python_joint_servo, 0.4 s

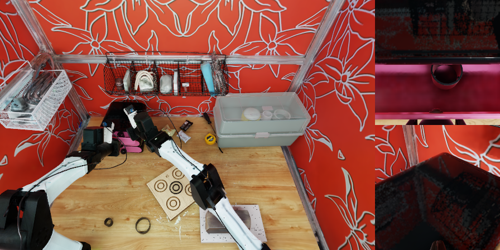R joints 46 153 147 -13 1 0, 525 210 199, 68 65 -33, 69 -72 0, 0. L joints -3 90 58 -9 0 0, 443 278 152, 75 -4 -66, -5 -100 0, 31. Camera -74 -65 877, 66 2 -75, 2 -100 -1
right.servo_j([0.796, 2.668, 2.559, -0.221, 0.019, 0.005])
right.gripper.move(0.000)
left.servo_j([-0.059, 1.578, 1.015, -0.156, -0.007, -0.007])
left.gripper.move(0.031)

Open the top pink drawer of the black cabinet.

right.servo_j([0.785, 2.687, 2.553, -0.269, 0.034, 0.004])
left.servo_j([-0.061, 1.277, 0.788, -0.315, -0.011, -0.018])
left.gripper.move(0.018)
